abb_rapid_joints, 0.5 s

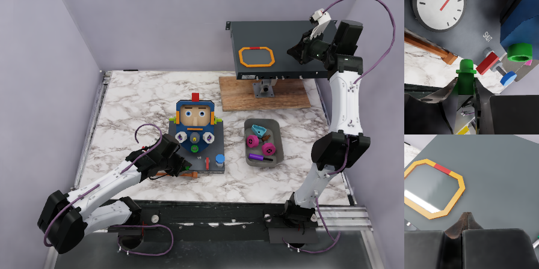R joints -11 109 122 -35 -43 -15, 518 -290 372, 79 55 -28, 57 -82 -2, 0. L joints -42 60 38 -34 1 -93, 181 98 104, 40 -37 -84, 66 -52 54, 19. Camera -164 42 956, 49 -1 -87, -1 -100 1
T_ROB_R: MoveAbsJ [-10.6,109.1,122.4,-35.4,-43.0,-15.0], vmax, fine, tool0;
T_ROB_R: g_MoveTo 0.0;
T_ROB_L: MoveAbsJ [-42.3,60.4,37.5,-33.6,0.9,-93.4], vmax, fine, tool0;
T_ROB_L: g_MoveTo 19.4;

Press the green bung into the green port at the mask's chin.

T_ROB_L: MoveAbsJ [-39.9,61.0,41.1,-31.2,4.8,-96.7], vmax, fine, tool0;
T_ROB_L: g_MoveTo 5.5;
